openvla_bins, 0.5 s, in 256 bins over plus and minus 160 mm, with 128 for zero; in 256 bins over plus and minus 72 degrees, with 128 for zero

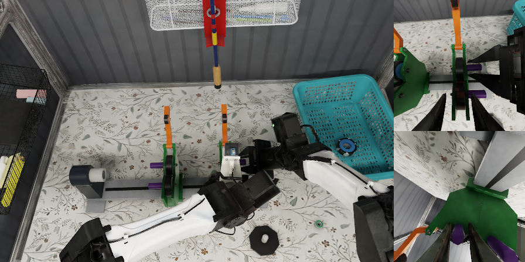R 117 90 889, -70 18 69, 4 98 -21, 30. L 79 125 820, 2 -21 98, 100 3 -1, 41. Camera 924, -7 -53 -85

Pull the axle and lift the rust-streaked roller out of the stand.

159 124 98 146 134 112 84 128 128 128 129 128 128 115
